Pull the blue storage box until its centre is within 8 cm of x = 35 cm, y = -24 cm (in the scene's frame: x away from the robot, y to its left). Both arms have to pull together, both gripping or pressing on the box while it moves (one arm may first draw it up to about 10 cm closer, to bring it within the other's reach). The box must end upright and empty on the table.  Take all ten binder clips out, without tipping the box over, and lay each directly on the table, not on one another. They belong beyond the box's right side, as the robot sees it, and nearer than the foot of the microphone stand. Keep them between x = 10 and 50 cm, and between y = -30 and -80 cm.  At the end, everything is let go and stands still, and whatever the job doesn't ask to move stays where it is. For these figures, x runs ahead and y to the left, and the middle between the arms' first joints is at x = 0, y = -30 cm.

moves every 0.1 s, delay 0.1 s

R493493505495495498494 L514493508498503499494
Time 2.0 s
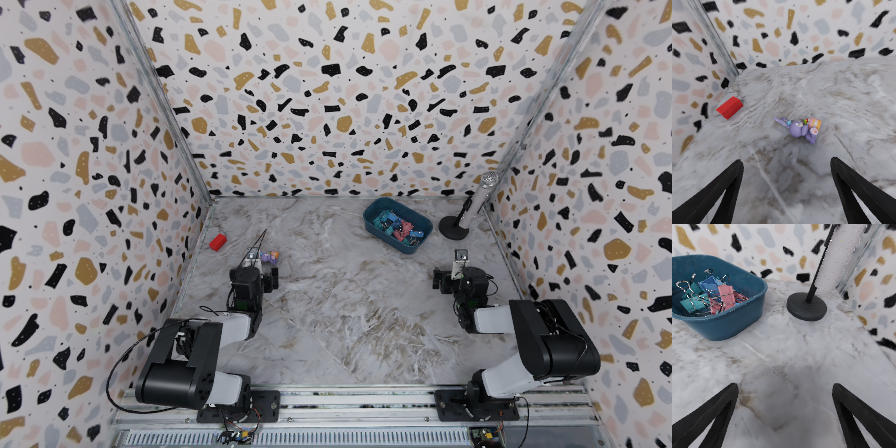C550 R597710373512543589599488493091 L439703371486541590599510511091

R486486509491491495494 L529487516496505498494
R478475516486485493489 L547478528493508497489
R471469519484481491492 L556473534492508495492
R467478516479479490487 L558481534488508495487
R465491509475478489491 L557493530485508496491
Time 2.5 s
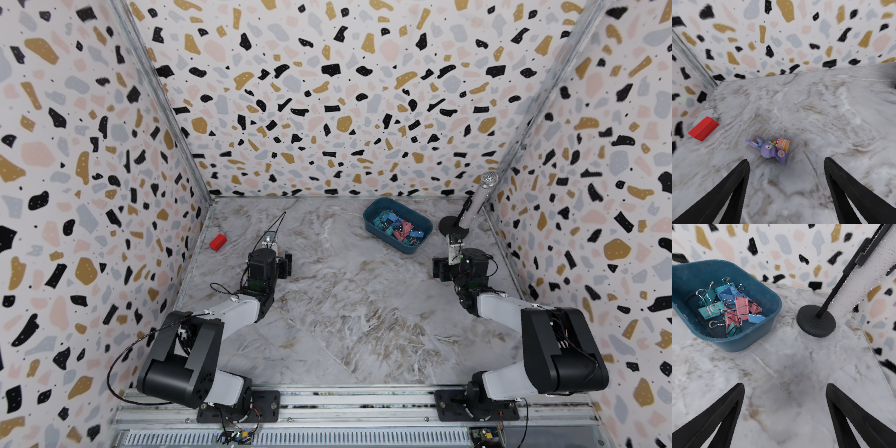C550 R593702379505549587598483504079 L452695379496543590600508501078

R465502505472478488488 L557501528484508497487
R465508505471478488492 L560503528484508497492
R464513506471478488488 L563504529485509496488
R463513506472478488491 L564505530485510495492
R463514506473478488487 L563508530485510495487
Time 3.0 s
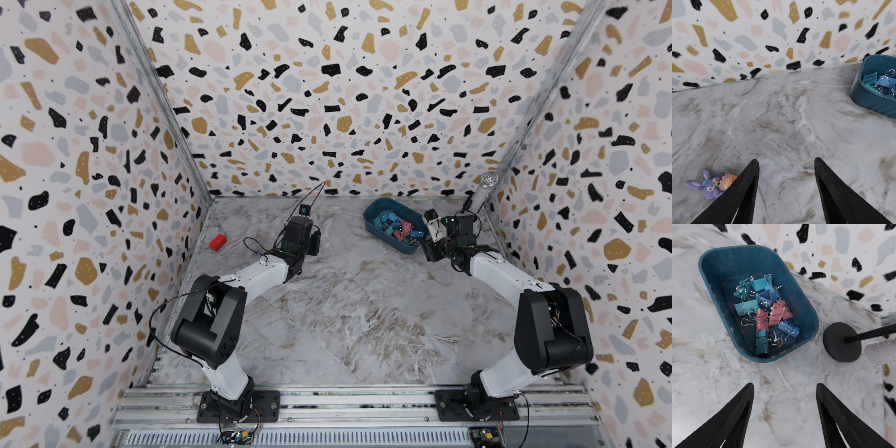C550 R578695390491571570590475536058 L481691395511557582599501485057

R463515506473478488492 L564511529485510495491
R464515506474478488488 L565512528485511495488
R464515505474478488492 L566514527485511496492
R468514500475480489490 L556513522486510496491
R472513496476481490494 L547513517487509497495
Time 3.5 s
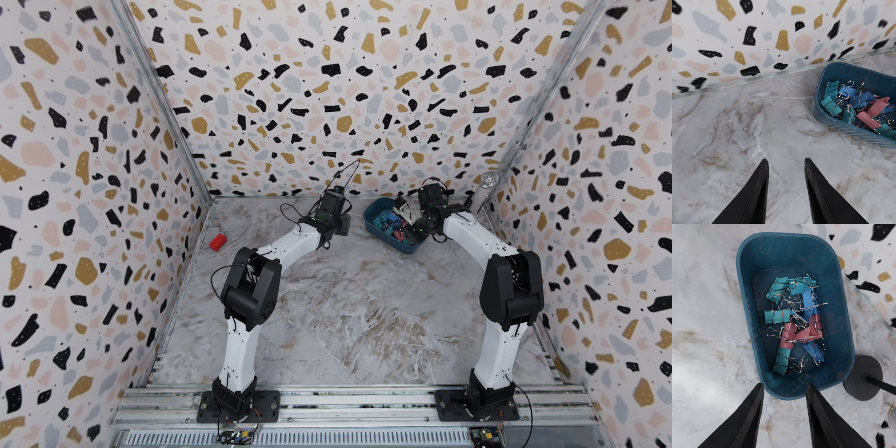C550 R564697401487588547574477563039 L507692411526566571596493472038

R484512488481487493500 L526513505489505499500
R494510482485492495500 L512511498492503500500
R500509479489495497500 L503510493494501501500
R500505485493497498500 L502506496497500500500
R498503491496497499500 L503503498
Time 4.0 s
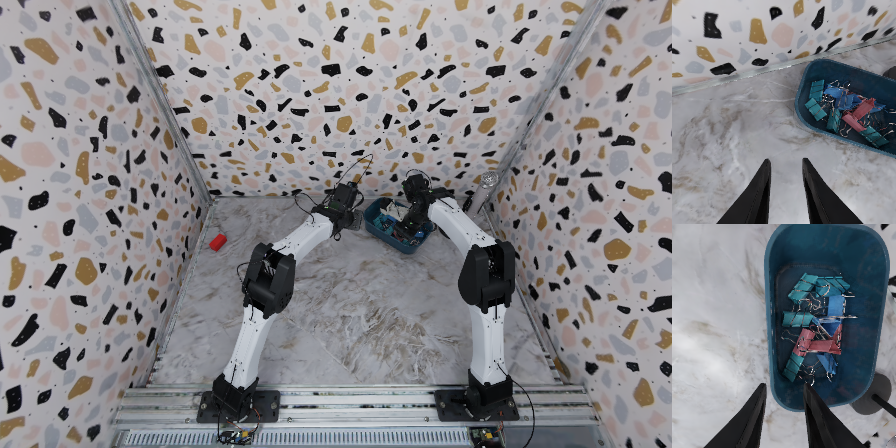C550 R559699401489594531564483575035 L516694414531571563594489467034

R498502493496498500500 L503502499
R497501495497498500500 L503502499
R497501497 L503502500
R497502499 L501502500
R498503500 L501502501
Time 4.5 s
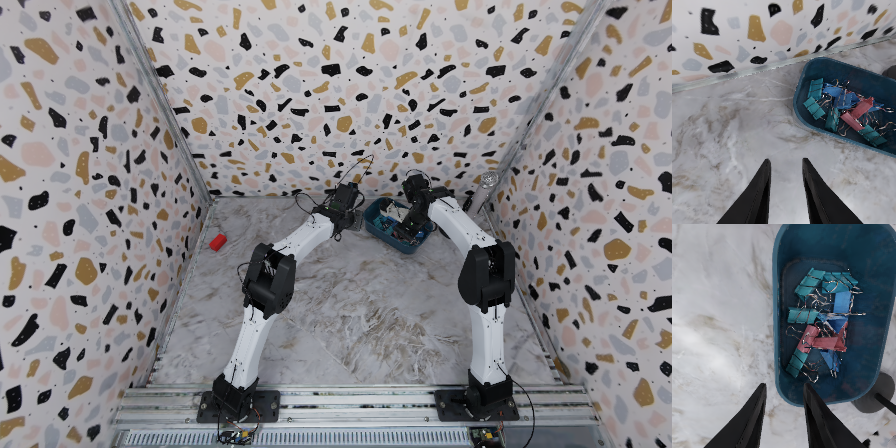C550 R559699399489595528563485576035 L516695413531572563594488467034

R499502500
hold
hold
L500497501
R500498501 L500497501
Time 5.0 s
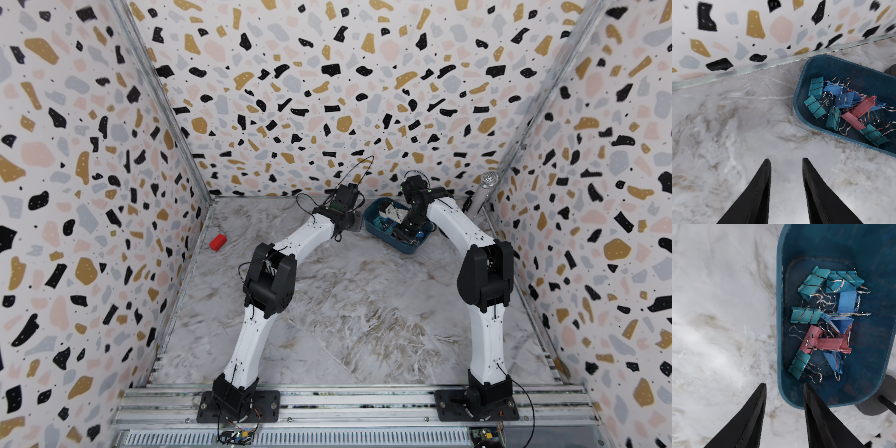C550 R558700399489596527563486577035 L516696413531572562594488468034

R500498501 L500498501
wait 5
R498512501
R497525501
R497537500
R498542499
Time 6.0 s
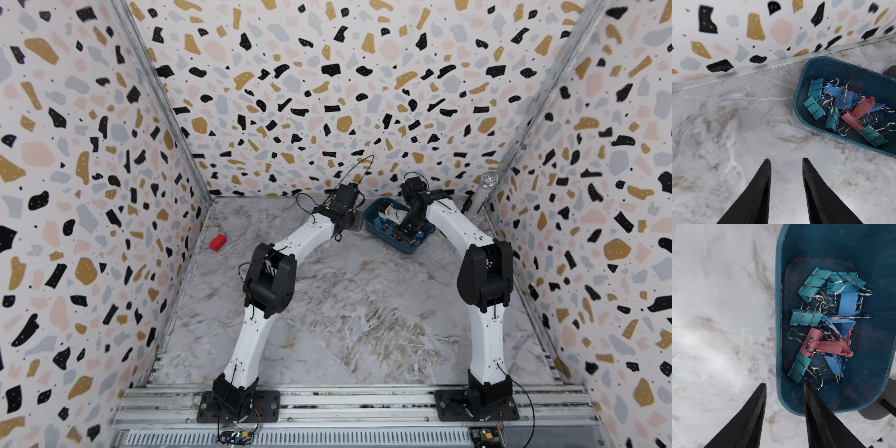C550 R558703399489595527562485577035 L516695413531572562594488468034

R499528502
R499516504
R500509503
R500508500
R501509498
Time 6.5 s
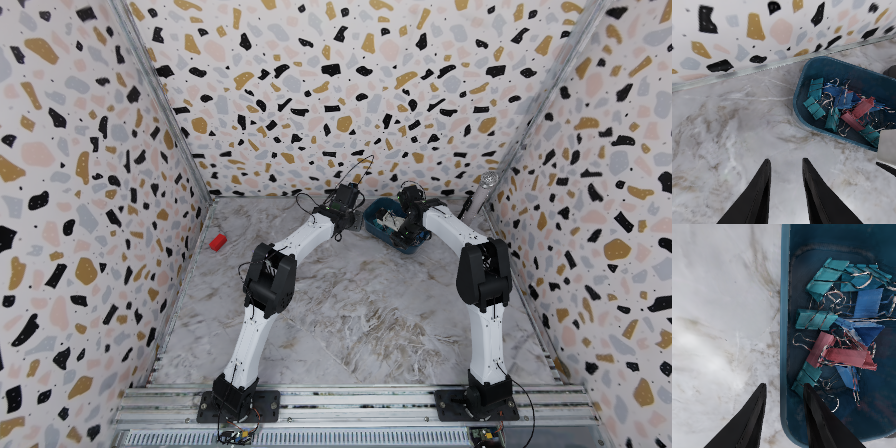C550 R557710400488595529562484577035 L516695413531572562594488468034

R501509497
R501508496
R501507497
R501505498
R501503499
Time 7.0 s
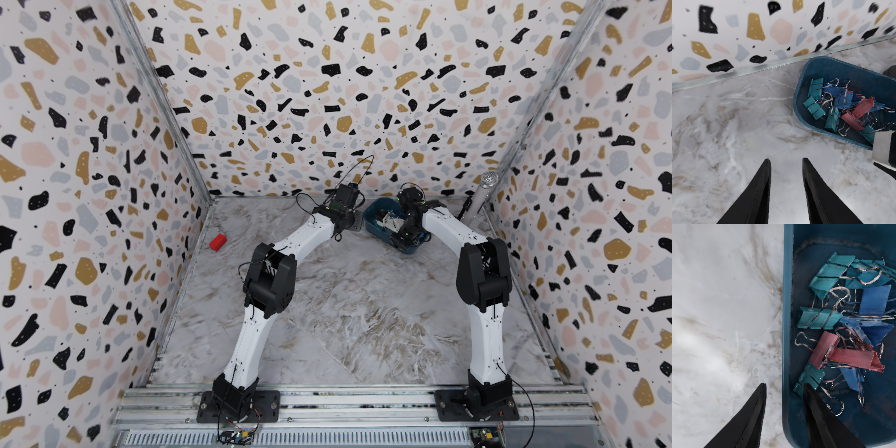C550 R557712399488595528562485577035 L516695413531572562594488468034

R500501500
hold
hold
hold
R500499500500500499471
R500499500500500499471
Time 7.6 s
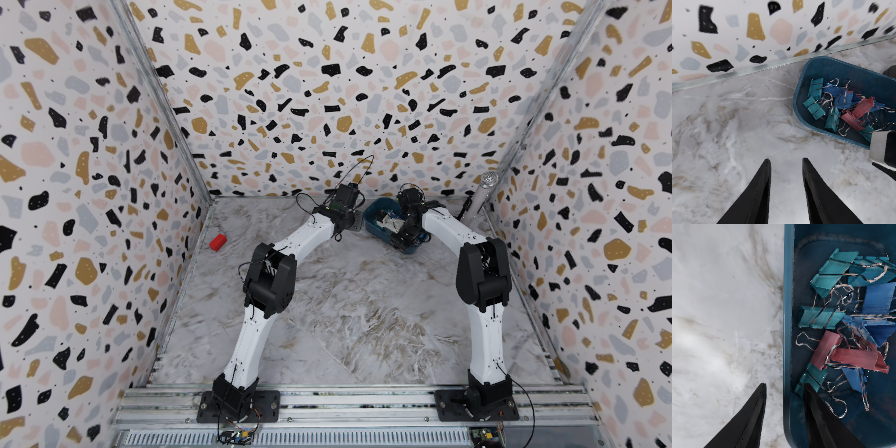C550 R557712399488595528563485577027 L516695413531572562594488468034

R500499500500500499487
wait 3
R500499495500497500500
R499500490500494500500
R497500481500488500500
R496500471500482500507
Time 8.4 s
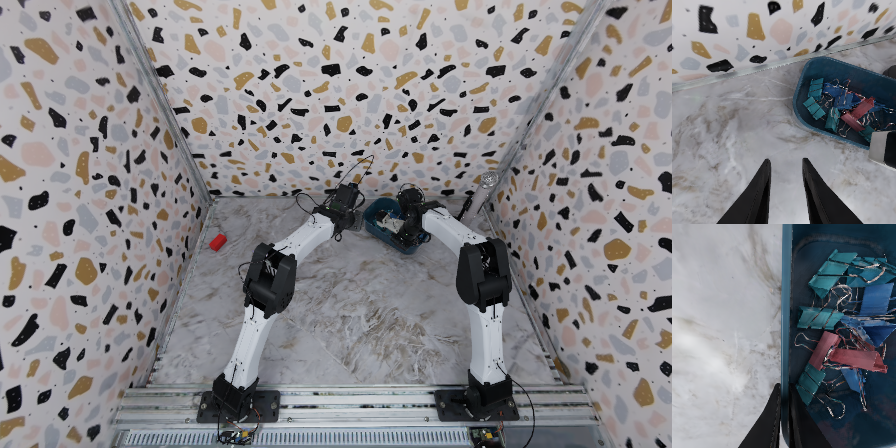C550 R557712399489595528563485577006 L516695413531572562594488468034

R494500464498478500500
R492500459497476500500
R492500464497478500500
R493501468497481501500
R494500476497486501500
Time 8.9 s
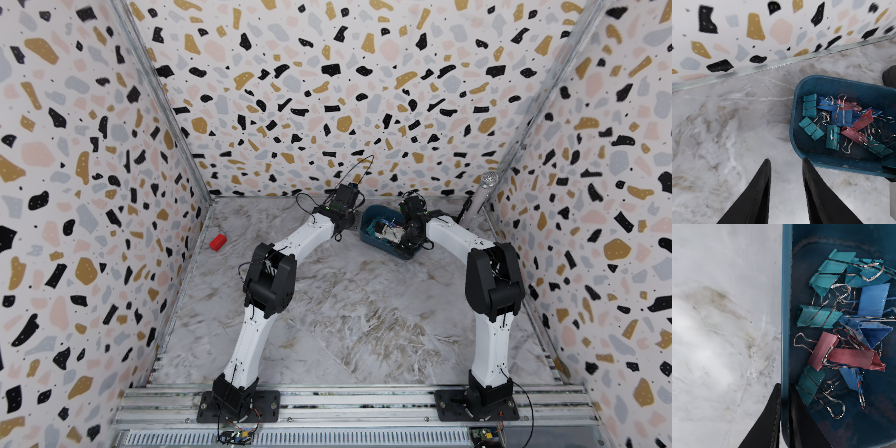C550 R556712391484595528545482587006 L516695413531572562594488468034

R496500481496490501500
R496500484496493501500
R496500485496494501500
R496500485496494501500
R496500485496494502500
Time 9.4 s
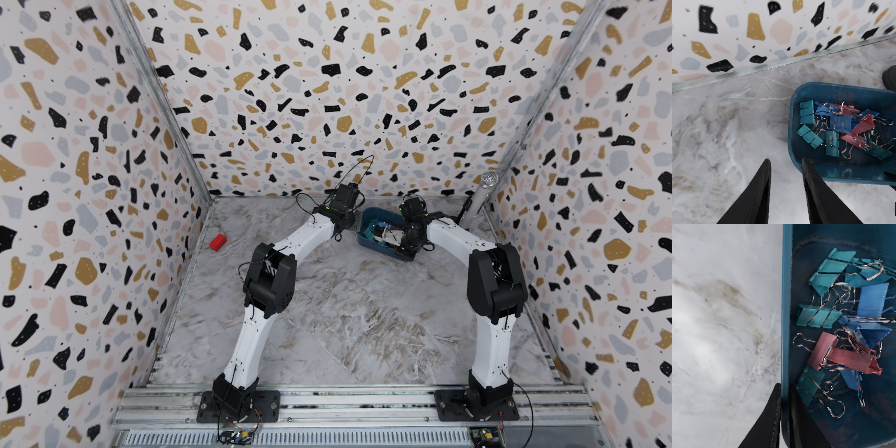C550 R556712389483595528540481589006 L516695413531572562594488468034

R497500485496495502500
R497500487496497501500
R499500491497499501500
R500500496
R501500498
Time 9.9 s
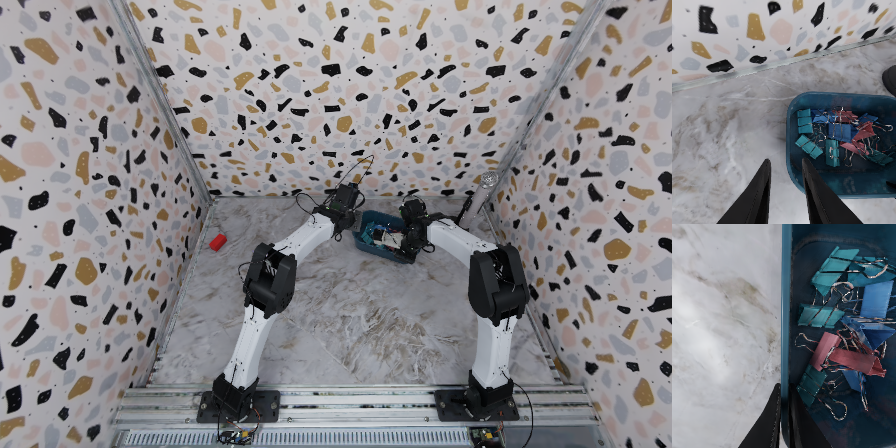C550 R555712386480595524536484592006 L517695413531572562594488468034

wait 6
R502500501
hold
hold
L505509507499501499500
L510518514499502497500
L513529519498502497500
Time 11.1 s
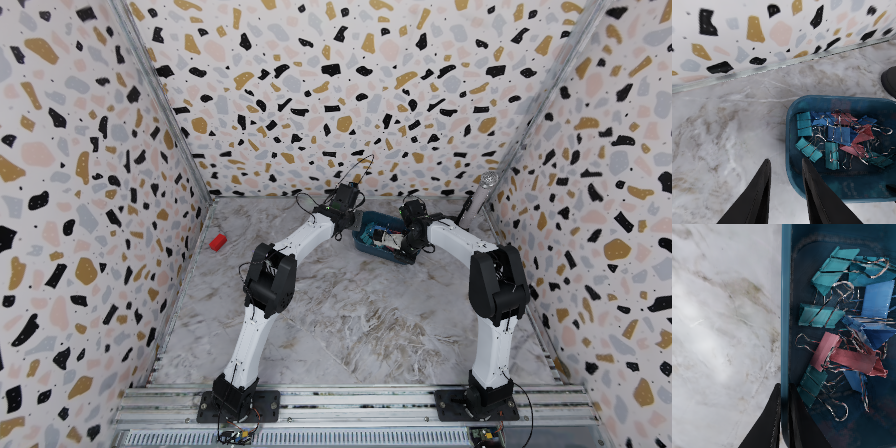C550 R554712385480595523536485592006 L517695415532571563594487467034

L513540517497502498500
L510542515497502499500
L509536514
L505521511
L502509508
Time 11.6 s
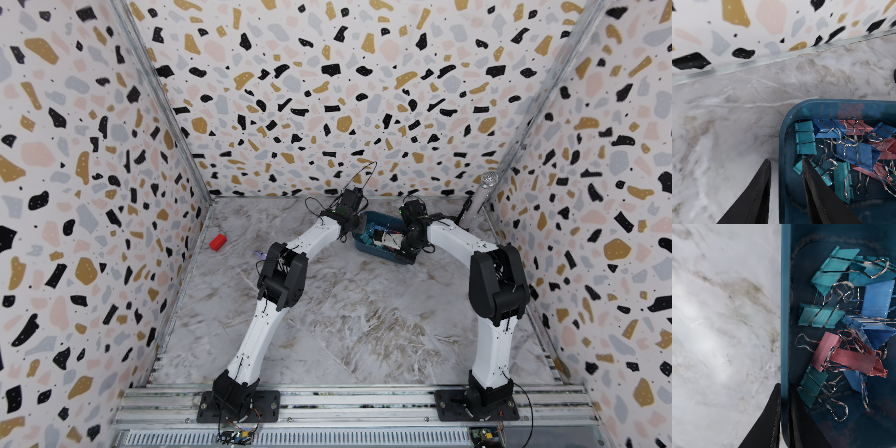C550 R554712385480595523536485592006 L523707420535572561592485465034

L499503503
L499501503
L498503502
L498503501
L498504501
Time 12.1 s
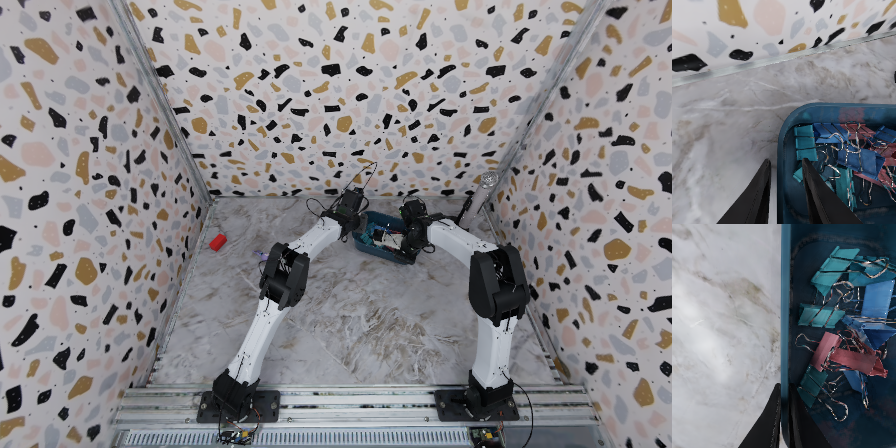C550 R554712385480595523536485592006 L524708422536571561592484465034

L498504501
L498504501
L499503501
L499503500
hold
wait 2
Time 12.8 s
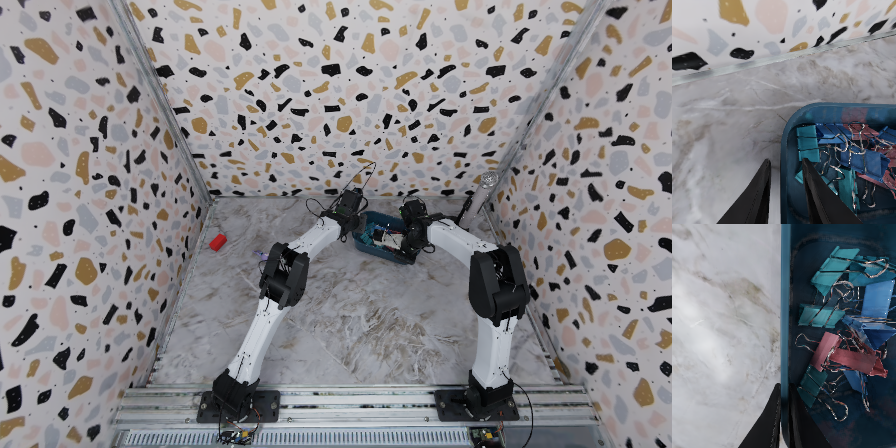C550 R554712385480595523536485592006 L523709422536571561592484465034

L500500499499500500472
L500501499499500500472
L500501499499500500487
L502500498
L501500499
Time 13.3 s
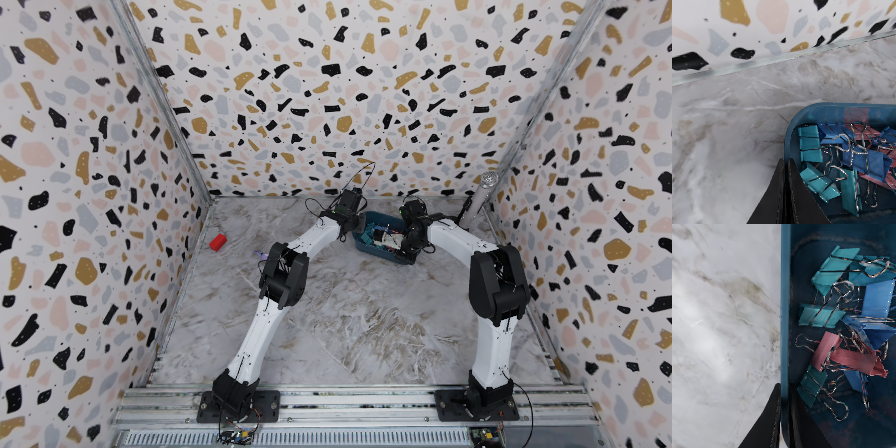C550 R555712385480595523536486592006 L523709422536571561592484465006

hold
R497498498501499500500 L498499495500499500500
R495497496501498500500 L495498491
R492497490501497500500 L489498484500497500500
R488497484500495500500 L483498477499496501500
R482498478500494500500 L476499468498494501500
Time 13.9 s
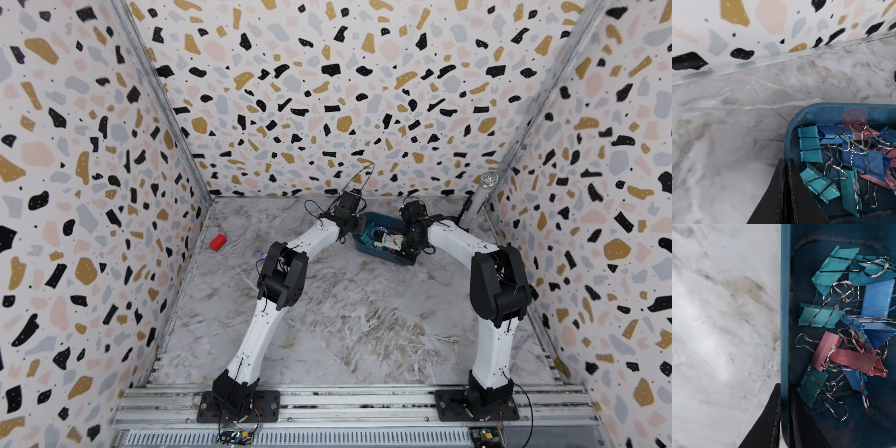C550 R554712384480595523536485592006 L522709421537570562592483465006

R478498475501493500500 L471499464498492502500
R474498472501492500500 L466498459499491502500
R471497470501491501500 L463499456499490502500
R469497469501490501500 L459499453499489502500
R467498467502490502500 L458499452500488502500
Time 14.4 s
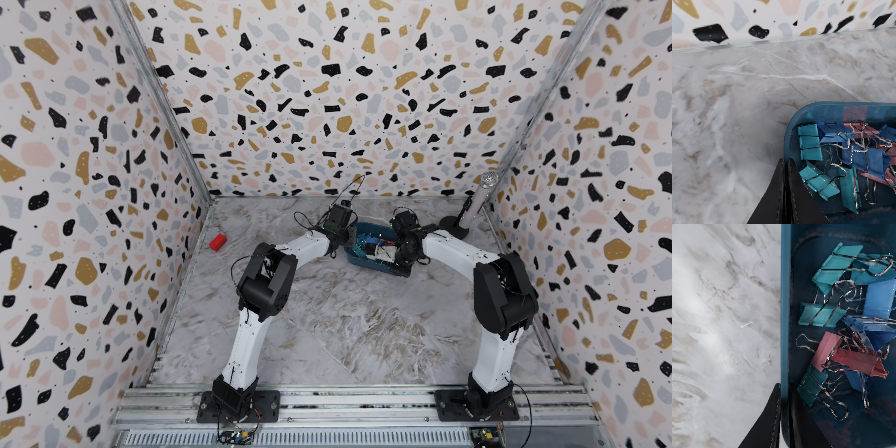C550 R547712372480596520528486595006 L512709406532571563594482472006

R466497466502490502500 L456499450500488501500
R465497466502489503500 L456499449500488501500
R465497466501489503500 L455499450501488502500
R465497467502490503500 L456499450501488502500
R466497468502490503500 L458499452501488502500
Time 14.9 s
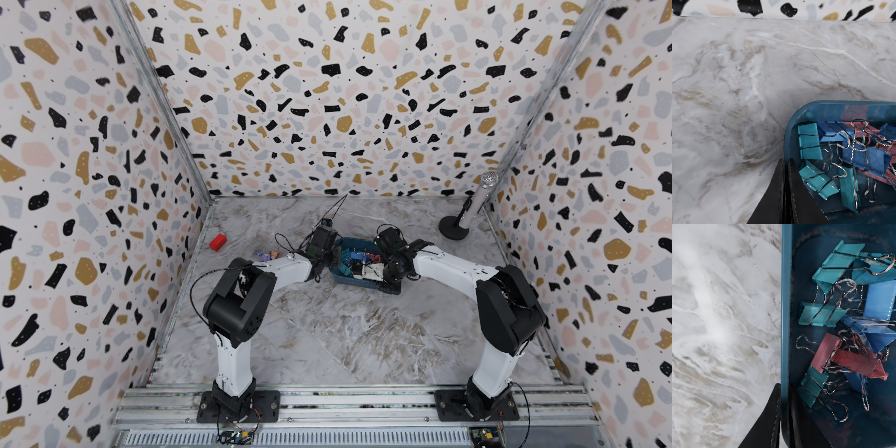C550 R536713357478596517516486598006 L497710387525571566597482483006

R467497469502491503500 L459499453501488502500
R469497473501491503500 L462499458501489502500
R471497475501492503500 L464500460501489502500
R474497478501493503500 L468501465501491502500
R477498480501494503500 L471501468501492502500
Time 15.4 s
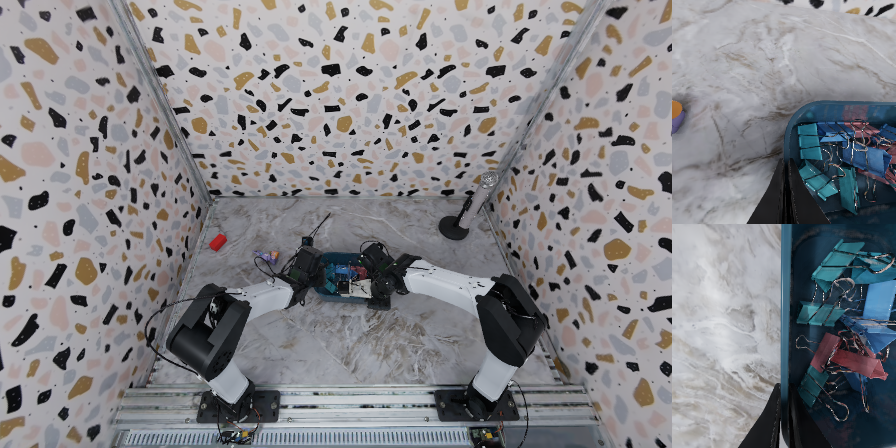C550 R526713345477596515505485599006 L484709370517571568598482494006

R481498485501495503500 L476501475501493502500
R483498488501495503500 L479502480500493502500
R487498493501496503500 L484502486500495503500
R490498496500497503500 L487502490500495503500
R491498497500497503521 L488501492500496503522
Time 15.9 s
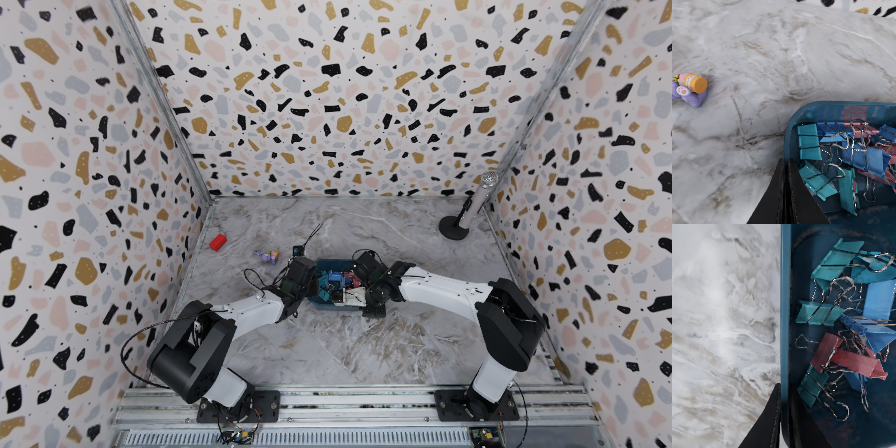C550 R523713341476596515502485599005 L479709364515571569598482498006

R491498497500497503521 L489502492500496503522
R490497498501497503513 L490501493501497502513
R488495501501498504500 L491501493501497502500
R489495502501498505500 L493499495
R490495504502499504500 L497497498
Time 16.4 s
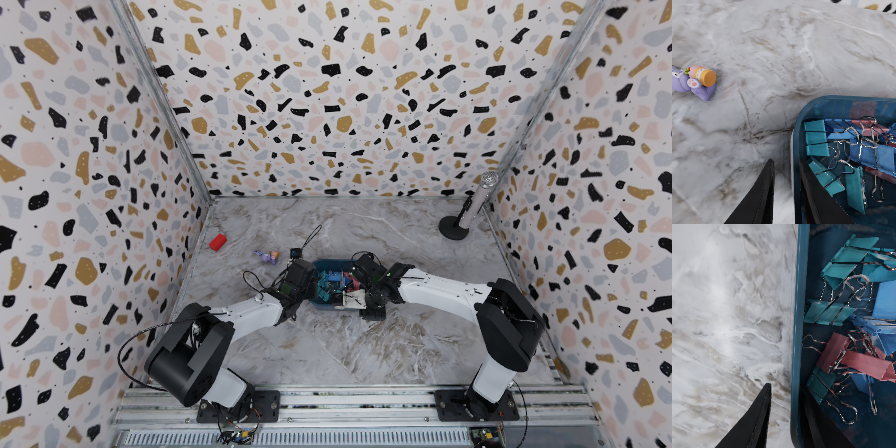C550 R523714339477596513500487599025 L477710362511571569599484501027

R492495505502499504500 L499498499
R494496504502499502500
R496497503 L499502499
R497497503
R498497502
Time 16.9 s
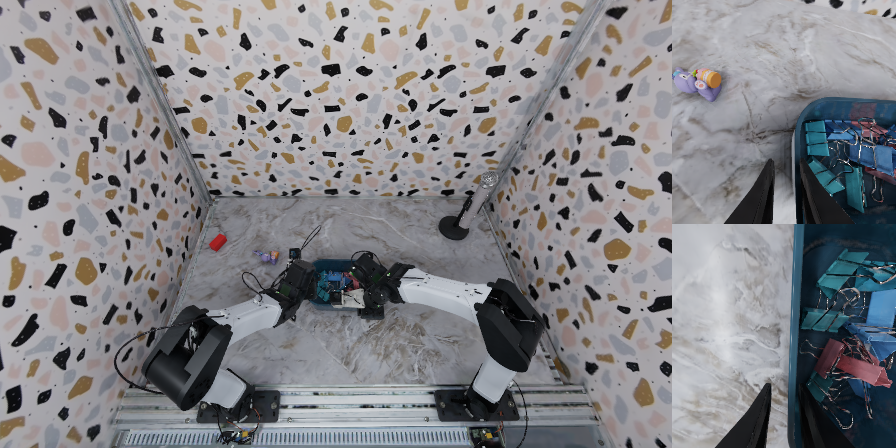C550 R521713339474596514500486599025 L477709362510571570599484502027

R499498502
hold
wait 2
R501488499 L499487497499501500505
R501476498 L498473495499501500505
R501465497500500500508 L495459494500501500508
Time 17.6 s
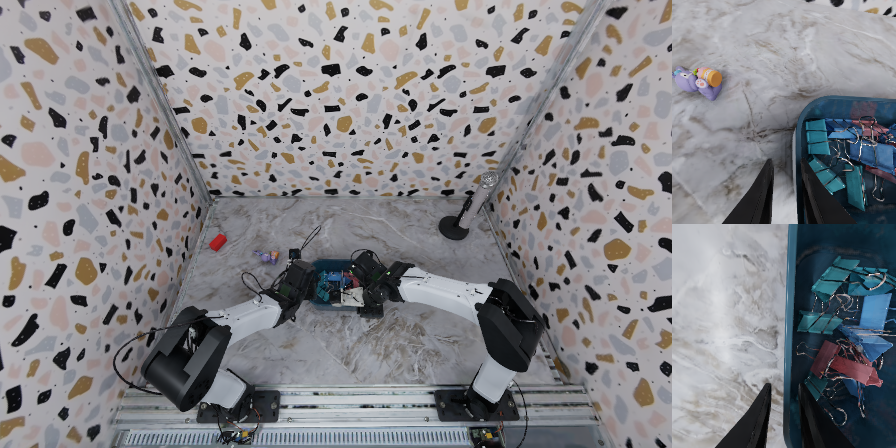C550 R520711340473595514500485599025 L476709361510571569599485502031

R503459495500500500508 L494449496501501499505
R504465497497510500507 L485458493503513500507
R504474500495519501500 L475472488504526503505
R504487502492530502500 L468485482505537504508
R505495504491537502500 L472493478506545505505
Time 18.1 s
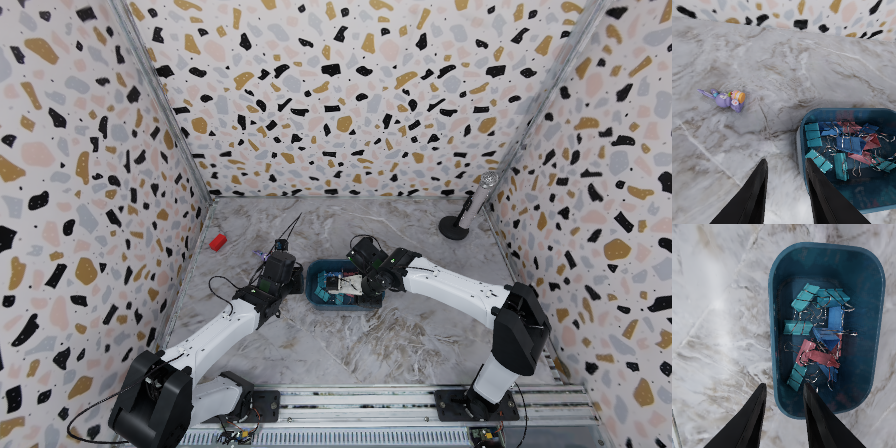C550 R517697342471594517508485598035 L467693359516567572598483494042

R504498508490541502500 L480493477508551505507
R501499511491543502500 L486490476509555504505
R500502513490545503505 L488488474511557503508
R501504513490545502505 L488482474513558501505
R504505509493534501500 L489477476515557499507
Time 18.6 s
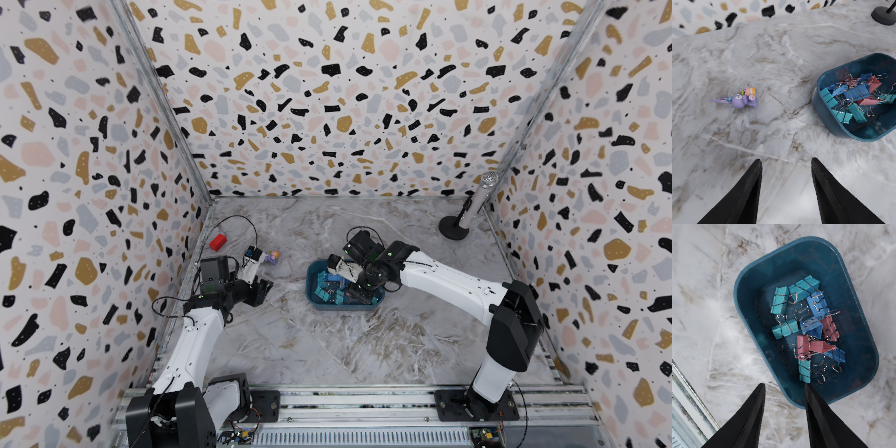C550 R515694345473594520551496586038 L448693352541568561587490452054

R505505506495522499500 L489476474516556498505
R507506502497513498500 L499479477513543496500
R506506502498508498500 L506482482511531495500
R506506502499506497500 L512484486509520494500
R506506502500505497500 L513485492507512494500
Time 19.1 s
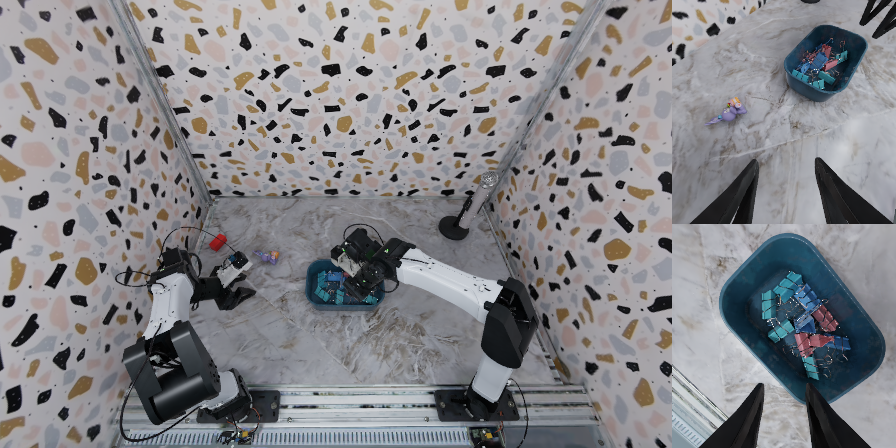C550 R515694346475595521568502573039 L441690346564565541556497417059

R505505502500503497500 L510486497505507493500
R504504502 L507487501504504494500
R503503501 L505487503504502494500
R501502500 L504489503503501494500
L503493502501500495500
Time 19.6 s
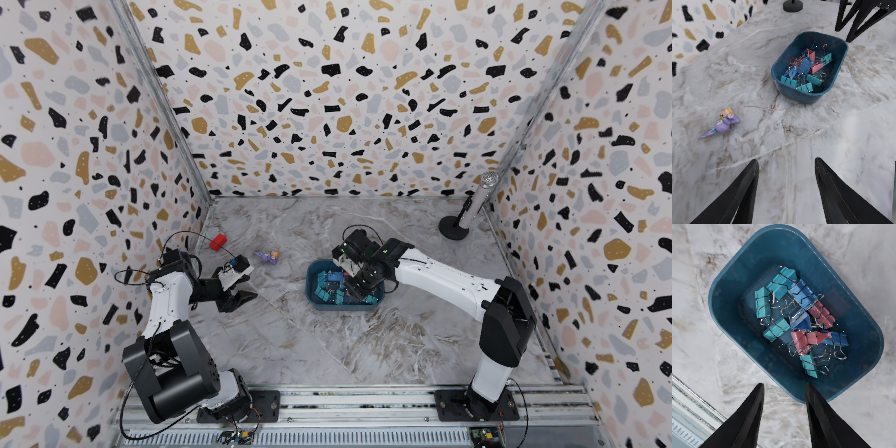C550 R516695346478595521570500571039 L443689344568562539550500413059

L501497501500500497500
hold
hold
hold
hold
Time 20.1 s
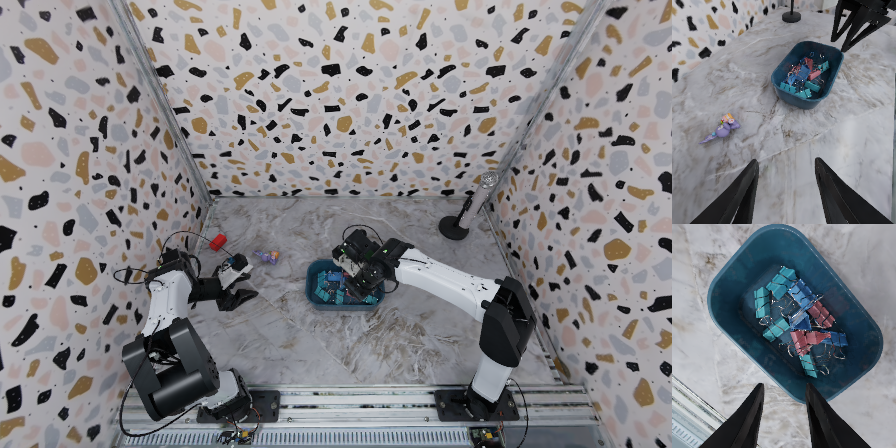C550 R516695346479595522570500571039 L444687345571558539549499413059

R490504503499489499500
R479507507499478498500
R469508510499468497500
R465508509498463497500
R468511506498465498500
R471517503498468498500
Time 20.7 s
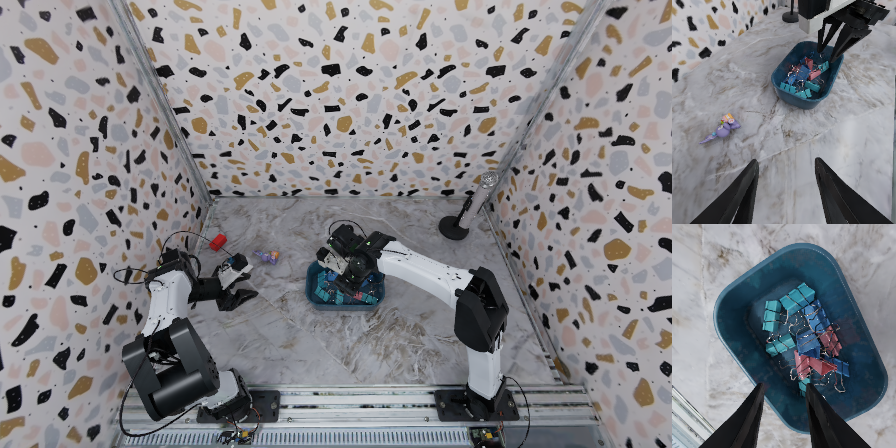C550 R508699352478596515550498586039 L444687345571558539549499413059

R479527498497477499500
R483533496498484500500
R486531495498490501500
R486528496499494503500
R487523497499495503500
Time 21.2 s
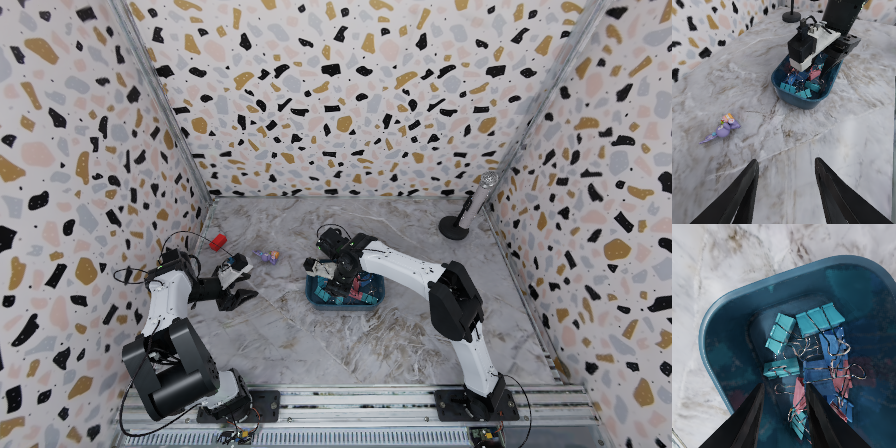C550 R502710353479597509532498595039 L444687345571558539549499413059

R489521497499496503500
R490513497499497503500
R492508495499497502500
R494505494499497502500
R495504494498497502500
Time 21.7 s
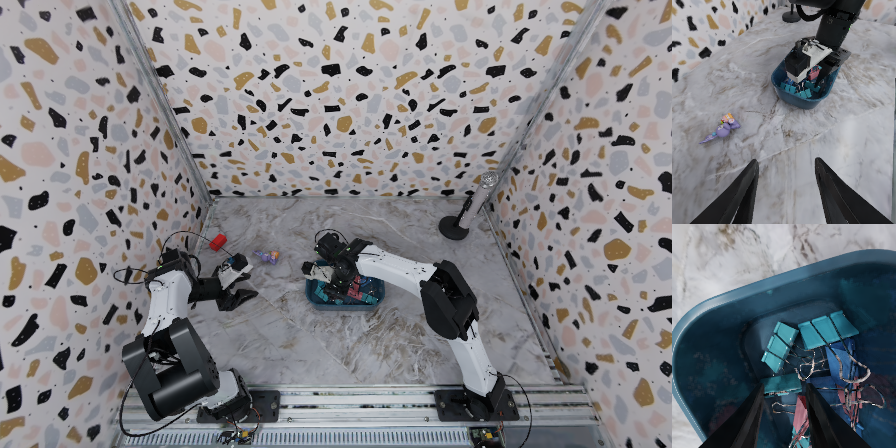C550 R500715354477597509531498595039 L444687345571559539549499413059

R496504494498497501500
R496504494498497501500
R497504494498497501500
R497503495
R499502497
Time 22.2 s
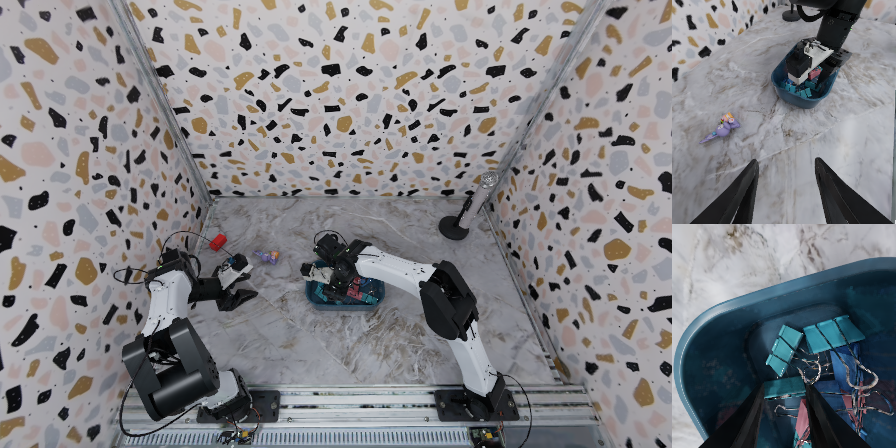C550 R499716353476597508529499596039 L444687345571559539549499413059

hold
hold
hold
hold
R500500501500501500461
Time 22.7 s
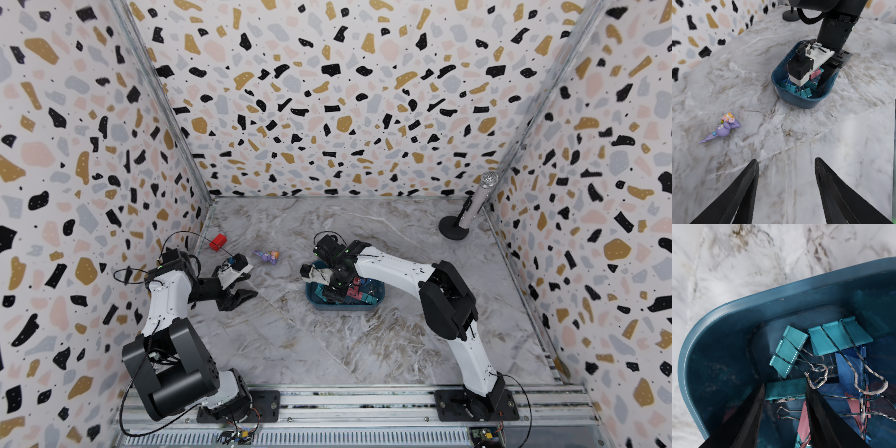C550 R499716353476597507528500596039 L444687345571559539549499413059

R500500501500501500461
R500500501500501500481
R500500501500501500481
R501500501500501500481
R507500498
R514499495
R519494493
R521489491
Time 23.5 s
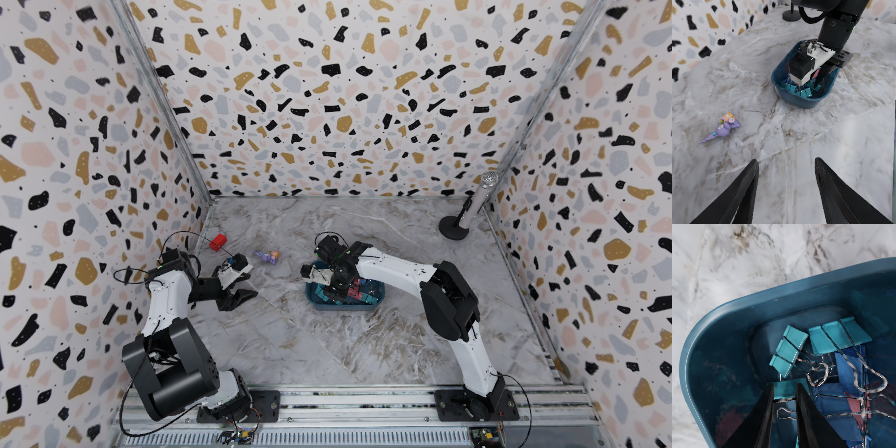C550 R499716352475596508528499596020 L444687345571559539549499413059

R518476493
R513463497
R510449498
R506436500
R504430502503500502490
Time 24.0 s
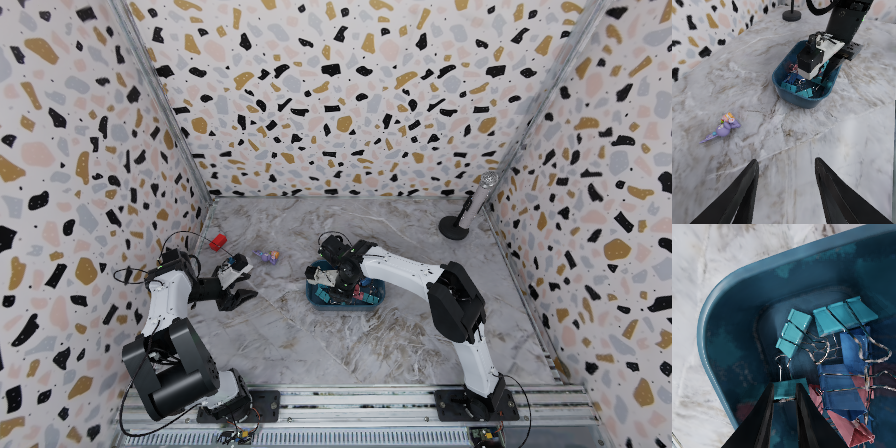C550 R503712349478597505528502596020 L444687345571559539549499413059

R506429500503500502490
R508446498
R510464496
R511477496
R509481498
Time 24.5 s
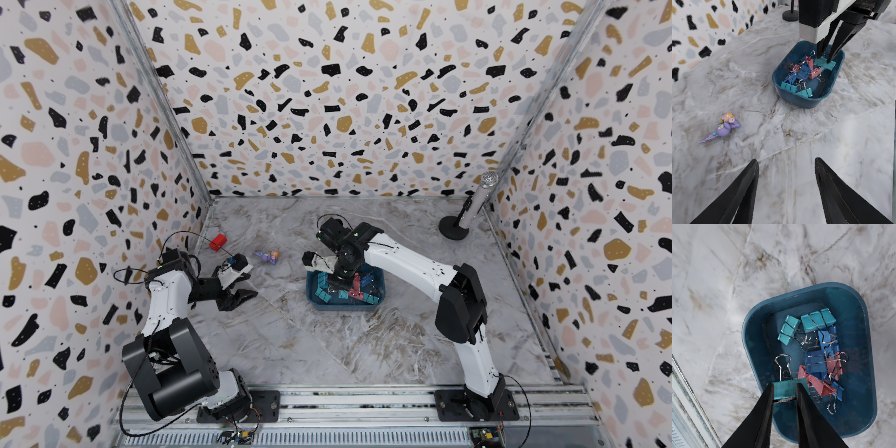C550 R502697350477597505528501596020 L444687345571559539549499413059

R506480500503500502490
R504480501503500502490
R504481502503500502490
R503485503503500502490
R501491503
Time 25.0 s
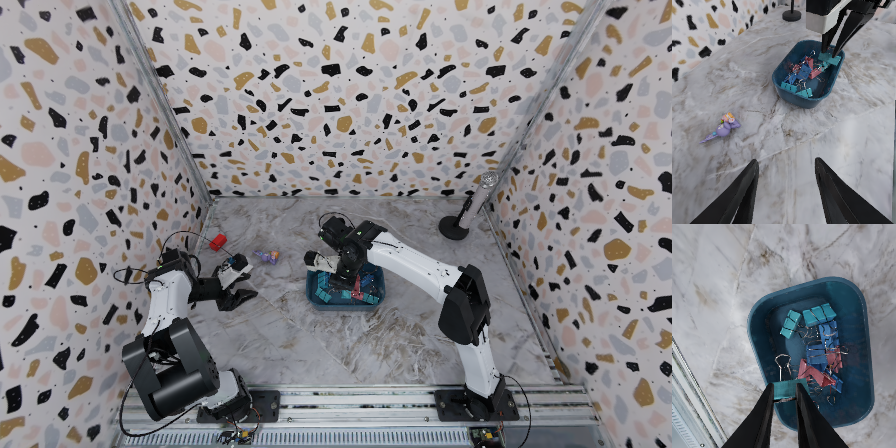C550 R504694349477597506528501596020 L444687345571559539549499413059

R500497503
hold
R499502501
R499502501
R499502501
R499502501
R499502501
R499502500
R499502501
R499502501
R499502500
R517502504500503500490
R536502508499505500490
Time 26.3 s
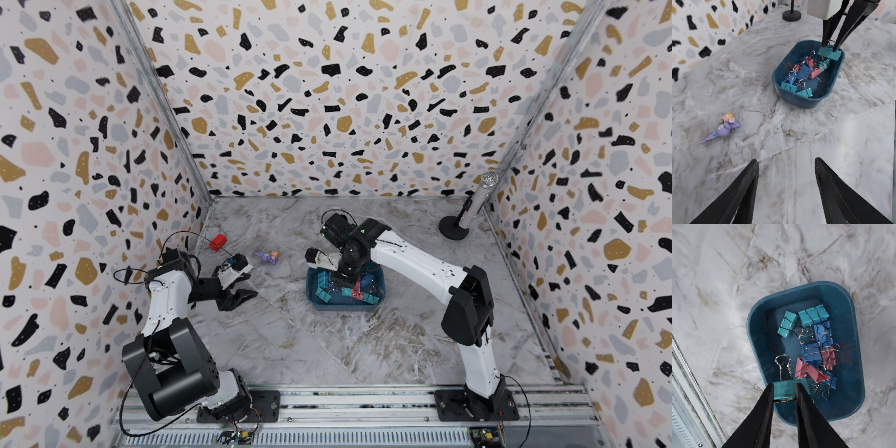C550 R504692350476597508528499596020 L444687345571559539549499413059

R562501513499509501490
R576495516500511502490
R579492516501512504490
R576493515501510505490
R574499513500509505490
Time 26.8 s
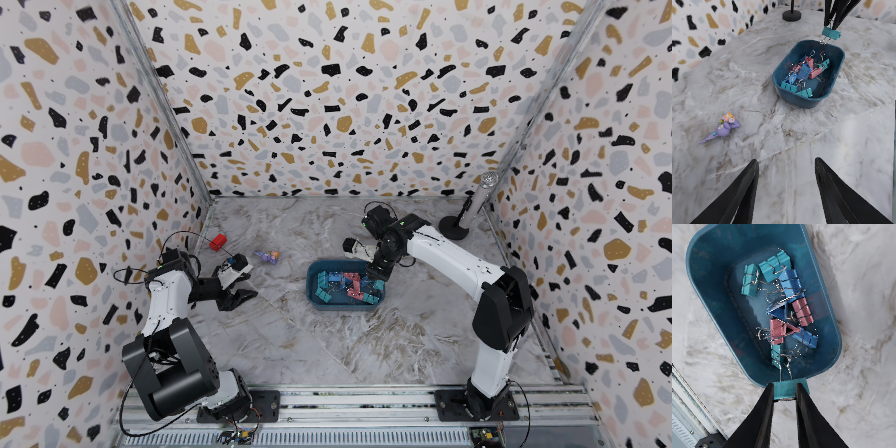C550 R529693356478597510542500591020 L444687345571559539549499413059

R574503512499508504490
R574507511499508504490
R573508511499508504490
R572510510499507504490
R571511510499507505490
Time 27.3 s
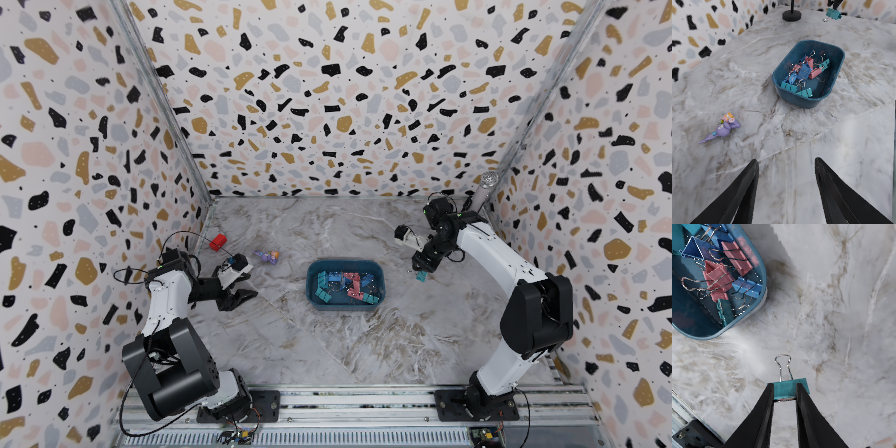C550 R566693365478596516561500579020 L444687345571559539549499413059

R571512510499506505490
R570515510498506505490
R558530508497505505490
R545541509497503505490
R521551505498500504490
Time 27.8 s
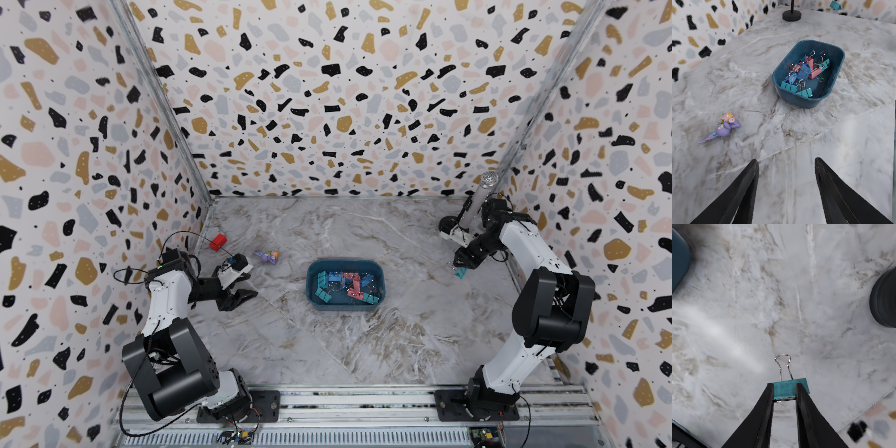C550 R597697370479596520573501569020 L444687345571559539549499413059

R502558500498497504490
R492551497498496504490
R491539499499497504490
R492522502501498504490
R492513501501499504490
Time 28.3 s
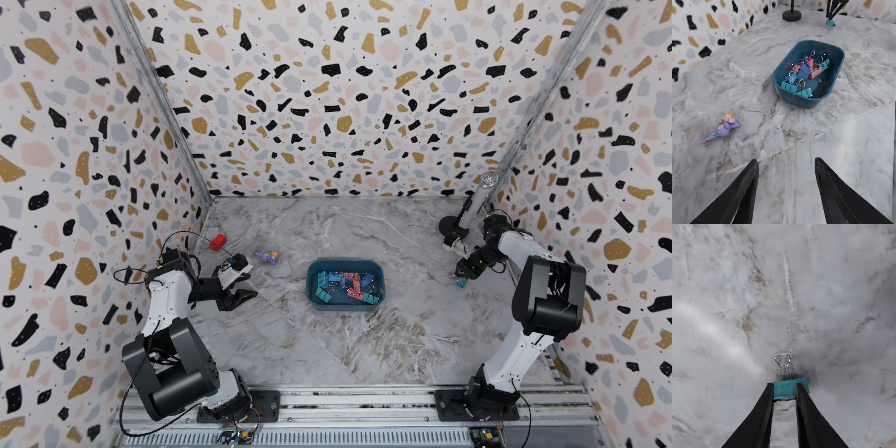C550 R604714371479596519573503568020 L444687345571559539549499413059

R492510497499499504525
R491510494497499504525
R491510492496499504521
R491511491496499504500
R492510491496499504500
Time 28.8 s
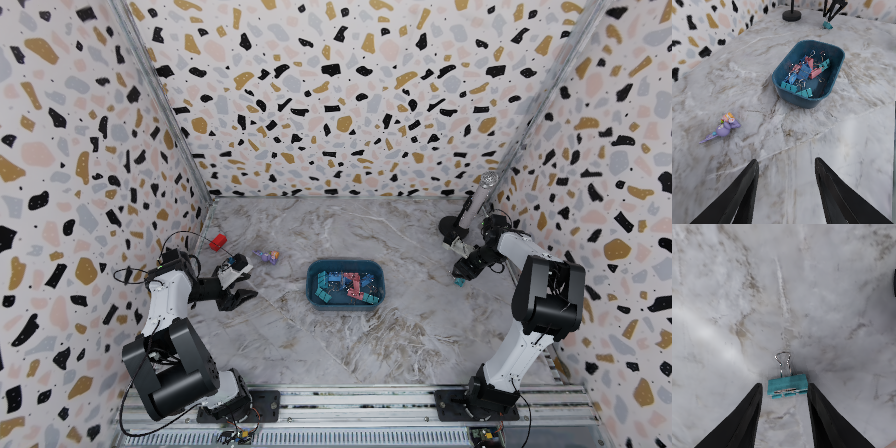C550 R604715373478595522573501568043 L444687345571559539549499413059

R494508493497499503500
R496504497
R497501499
hold
hold
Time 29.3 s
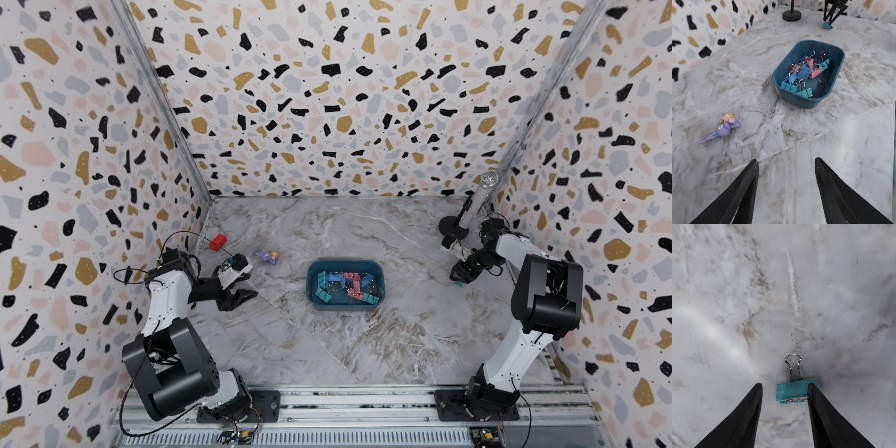C550 R602717371475595520572505569043 L444687345571559539549499413059

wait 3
R505486497
R508472494
R505460492500502500500
R501448494501505500500
R474450493501515501500
